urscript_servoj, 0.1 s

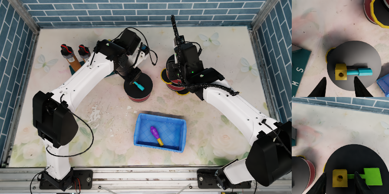R joints 27 95 72 -23 11 11, 421 -125 167, 69 15 -71, 21 -98 -1, 44. L joints -31 121 110 -63 3 11, 398 50 120, 20 -18 -96, -69 -73 -1, 47. Camera 10 -12 845, 37 1 -93, 0 -100 -1
servoj([0.4764, 1.6499, 1.2530, -0.4018, 0.1881, 0.1906]) # right
rq_move(136) # right
servoj([-0.5447, 2.1157, 1.9172, -1.0978, 0.0466, 0.1992]) # left
rq_move(128) # left

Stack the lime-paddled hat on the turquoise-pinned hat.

servoj([0.4761, 1.6542, 1.2569, -0.3941, 0.1869, 0.1851]) # right
rq_move(134) # right
servoj([-0.5476, 2.1530, 1.9083, -1.0848, 0.0450, 0.1967]) # left
rq_move(131) # left
